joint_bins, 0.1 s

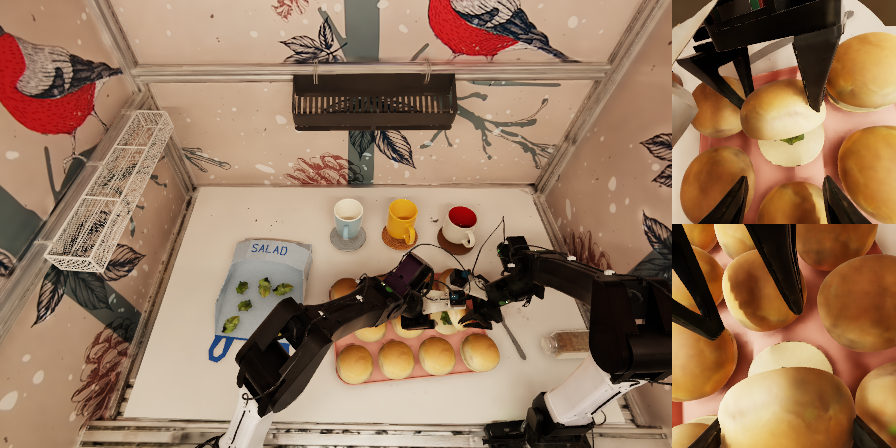R joints -4 97 52 -45 -39 -76, 275 -218 58, 3 64 -77, 95 -25 -17, 69. L joints -53 118 81 -15 18 42, 272 -143 81, 10 -64 -76, -97 12 -22, 55. Camera -74 108 897, 61 -5 -79, -10 -99 -1

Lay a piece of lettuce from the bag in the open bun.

137 126 130 127 142 137 187 131 120 122 124 125 123 152
